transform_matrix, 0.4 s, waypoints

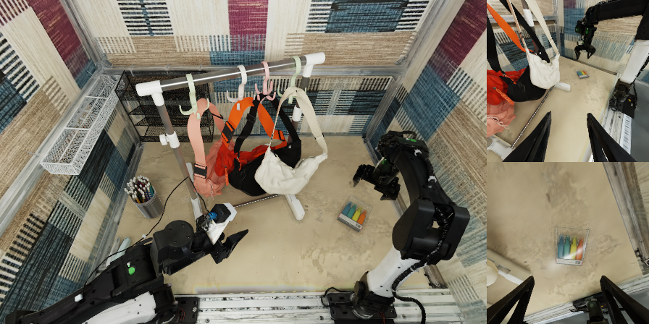R 330 -391 153, 7 -1 -100, -57 -82 -3, 92. L 145 72 306, 54 -78 -30, -82 -57 0, 51. Camera -110 55 881, 62 0 -78, -2 -100 -1
right matrix: 0.819 -0.569 0.069 0.330 -0.570 -0.821 -0.006 -0.391 0.060 -0.034 -0.998 0.153; gripper: 0.092
left matrix: 0.170 -0.824 0.540 0.145 -0.252 -0.566 -0.785 0.072 0.953 -0.002 -0.304 0.306; gripper: 0.051

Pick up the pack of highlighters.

right matrix: 0.808 -0.590 -0.001 0.319 -0.590 -0.808 0.001 -0.392 -0.001 0.000 -1.000 0.154
left matrix: 0.133 -0.846 0.516 0.140 -0.219 -0.533 -0.818 0.064 0.967 -0.004 -0.256 0.325; gripper: 0.050
